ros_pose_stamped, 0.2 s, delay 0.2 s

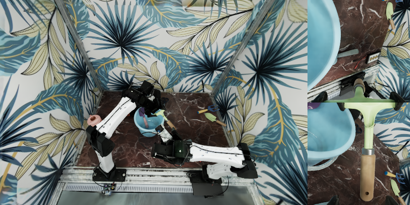R 193 -61 253, 89 -4 -46, 29 -72 63, 52. L 309 -3 285, 6 -67 -74, 20 -72 66, 71. Camera -97 47 886, 62 -1 -78, 1 -100 3
right_pose: {position: {x: 0.1932, y: -0.0607, z: 0.2528}, orientation: {x: 0.796, y: 0.310, z: 0.476, w: 0.209}}
right_gripper: {position: 0.0517}
left_pose: {position: {x: 0.3087, y: -0.0027, z: 0.2851}, orientation: {x: 0.928, y: 0.105, z: -0.007, w: 0.358}}
left_gripper: {position: 0.0715}

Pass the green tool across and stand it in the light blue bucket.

right_pose: {position: {x: 0.1907, y: -0.0928, z: 0.2331}, orientation: {x: 0.802, y: 0.436, z: 0.363, w: 0.186}}
right_gripper: {position: 0.0518}
left_pose: {position: {x: 0.3270, y: 0.0371, z: 0.3156}, orientation: {x: 0.943, y: 0.060, z: 0.080, w: 0.316}}
left_gripper: {position: 0.0303}
